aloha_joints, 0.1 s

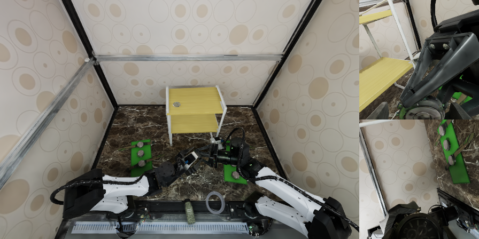R joints 34 56 30 7 -39 87, 204 -44 229, 26 93 -25, -23 -19 -95, 44. L joints -68 72 24 47 -18 17, 198 -29 234, 65 -76 -2, -73 -62 -28, 62. Camera -119 53 876, 64 0 -77, 0 -100 1
[-1.180, 1.253, 0.411, 0.828, -0.314, 0.291, 0.66, 0.599, 0.969, 0.527, 0.121, -0.679, 1.510, 0.47]

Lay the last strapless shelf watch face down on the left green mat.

[-1.176, 1.265, 0.417, 0.835, -0.313, 0.291, 0.67, 0.599, 0.969, 0.527, 0.121, -0.679, 1.510, 0.42]
